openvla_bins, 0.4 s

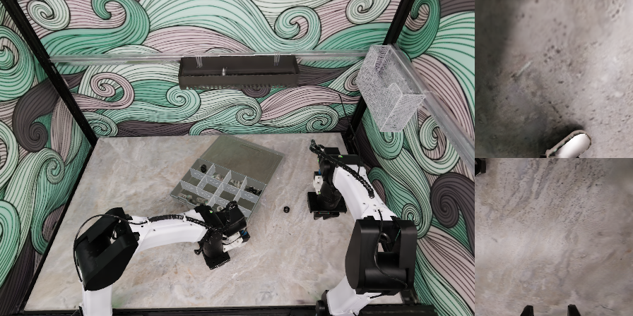R 255 180 844, 1 65 76, 100 1 -2, 25. L -69 320 865, 1 65 76, 44 68 -59, 19. Camera 881, -2 -65 -76

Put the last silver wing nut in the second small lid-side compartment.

128 128 128 128 128 128 66 129 95 91 128 127 128 0
